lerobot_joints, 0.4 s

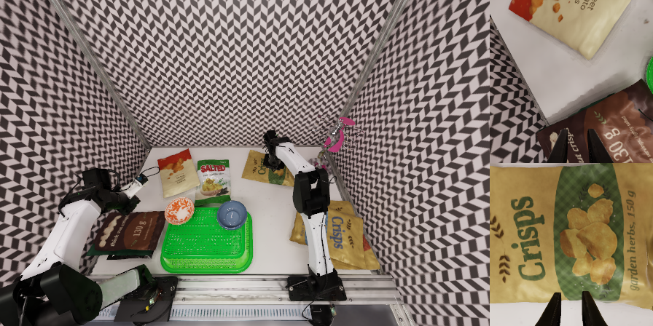R joints 15 135 121 -61 9 29, 512 -200 79, 29 -9 -95, -27 -96 1, 18. L joints 23 71 57 -48 8 57, 285 401 160, 47 5 -88, -51 -80 -31, 19. Camera -45 -55 793, 64 1 -77, 0 -100 -1
{"right_j1.pos": 14.6, "right_j2.pos": 135.0, "right_j3.pos": 121.2, "right_j4.pos": -60.7, "right_j5.pos": 9.0, "right_j6.pos": 28.5, "right_grip.pos": 20, "left_j1.pos": 22.6, "left_j2.pos": 71.2, "left_j3.pos": 57.0, "left_j4.pos": -48.1, "left_j5.pos": 8.0, "left_j6.pos": 56.8, "left_grip.pos": 21}

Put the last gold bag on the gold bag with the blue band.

{"right_j1.pos": 14.6, "right_j2.pos": 135.0, "right_j3.pos": 121.2, "right_j4.pos": -60.7, "right_j5.pos": 9.0, "right_j6.pos": 28.5, "right_grip.pos": 21, "left_j1.pos": 22.0, "left_j2.pos": 71.5, "left_j3.pos": 58.4, "left_j4.pos": -49.8, "left_j5.pos": -0.1, "left_j6.pos": 54.2, "left_grip.pos": 24}
